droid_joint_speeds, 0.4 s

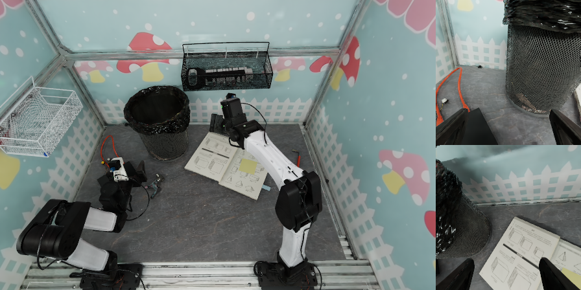R joints 26 107 101 -31 5 23, 496 -83 265, 76 26 -59, 12 -96 -27, 70. L joints -6 89 13 73 -7 -6, 374 290 143, 100 2 -7, 3 -99 10, 93. Camera -115 -62 882, 63 -1 -78, -1 -100 0

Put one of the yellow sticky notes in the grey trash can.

[-0.11, 0.11, 0.06, -0.41, -0.04, 0.13, 0.13, 0.00, 0.00, 0.00, 0.00, 0.00, 0.00, 0.00]
